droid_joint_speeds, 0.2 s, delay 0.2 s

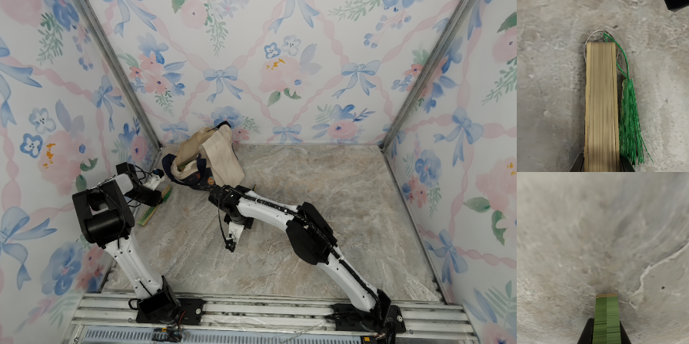R joints 57 142 122 -63 11 -109, 305 103 23, 21 0 -98, 25 97 6, 12. L joints 29 121 81 -36 14 45, 407 474 14, 33 -11 -94, -33 -95 0, 24. Camera -94 2 850, 62 4 -78, 3 -100 -3

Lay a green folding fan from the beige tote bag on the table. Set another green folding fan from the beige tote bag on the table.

[0.04, -0.22, 0.12, -0.40, 0.19, 0.05, 1.00, 0.00, -0.03, 0.03, -0.08, -0.01, 0.02, 0.92]
